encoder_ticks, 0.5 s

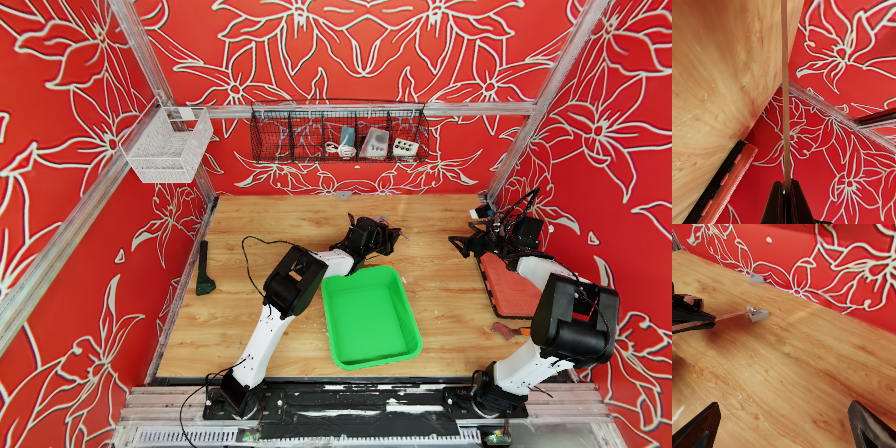R joints -19 95 56 -1 -47 -31, 432 -324 161, 74 52 -43, 57 -82 1, 92. L joints -39 137 90 32 15 -115, 480 -137 108, 58 -78 -24, 51 11 85, 3. Camera -130 67 873, 64 0 -76, 0 -100 -1
1836,3124,2684,2034,1518,1690,92,1603,3604,3074,2410,2213,745,3

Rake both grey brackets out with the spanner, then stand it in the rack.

1836,3124,2684,2034,1518,1690,92,1615,3530,3078,2415,2233,743,0
